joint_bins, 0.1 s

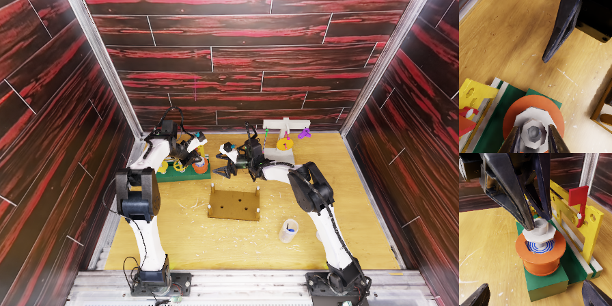R joints 32 139 95 23 -50 -12, 449 121 109, 12 97 -23, 99 -14 -7, 84. L joints -1 116 94 -46 34 52, 463 206 134, 31 -55 -77, -87 -50 1, 22. Camera -124 62 885, 63 0 -77, 0 -100 -1

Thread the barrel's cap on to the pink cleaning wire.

125 117 114 123 132 129 229 128 128 132 124 128 128 0
